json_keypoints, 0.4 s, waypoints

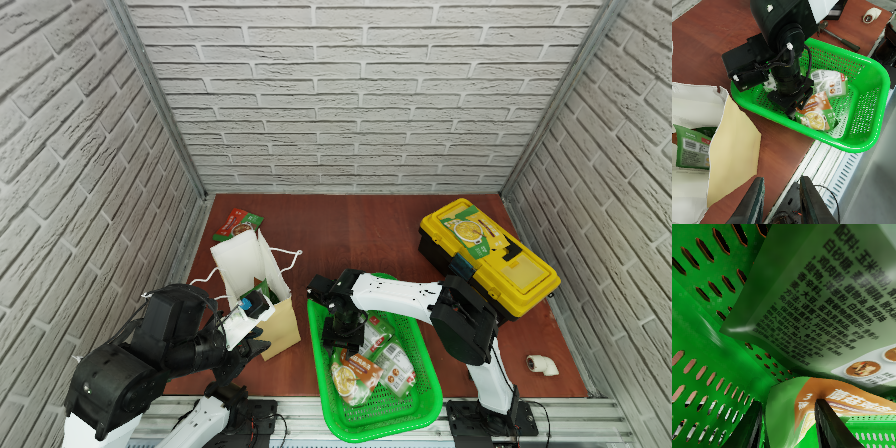R 137 54 38, -36 13 -92, -15 -99 -8, 36. L 80 200 301, 40 -58 -71, -82 -58 1, 24. Camera -121 59 883, 63 1 -78, 1 -100 0
{"right": {"points": [180.2, 39.1, 149.3, 141.3, 81.8, 40.5, 132.9, 26.7, 36.2]}, "left": {"points": [32.5, 269.4, 387.0, 62.3, 187.6, 301.5, 98.2, 213.1, 301.0]}}

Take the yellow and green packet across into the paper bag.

{"right": {"points": [180.7, 38.9, 150.1, 140.9, 79.1, 41.5, 133.4, 30.6, 37.5]}, "left": {"points": [33.2, 270.0, 387.2, 63.0, 188.4, 301.5, 99.1, 213.9, 301.2]}}
